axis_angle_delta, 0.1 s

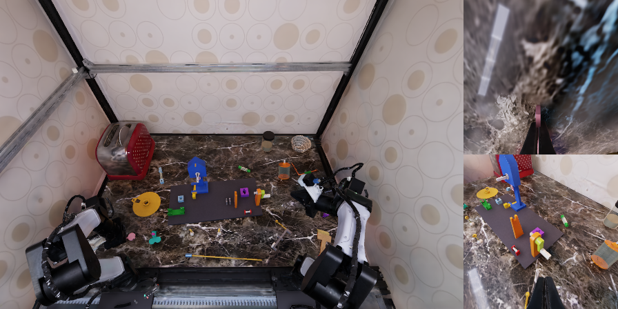R 242 -291 206, 56 69 -45, 78 -63 1, 0. L 146 381 17, 3 -4 -100, 90 43 1, 3. Camera -127 -56 885, 64 -1 -77, -1 -100 0

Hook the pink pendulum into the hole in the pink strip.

left position: -0.1 0.0 0.2; rotation: -0.16 0.98 -0.07 0.6; gripper: 0.0
